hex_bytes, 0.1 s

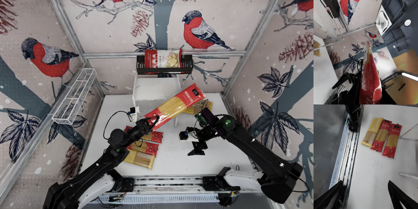R 151 655 264, -56 83 -8, -13 1 99, 94. L -5 507 333, 83 -31 47, -11 -91 -41, 26. Camera 900, -1 77 64, 100 1 0

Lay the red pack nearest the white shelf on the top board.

80D85F8A07E77E882B00085681D8238208867F4FFF
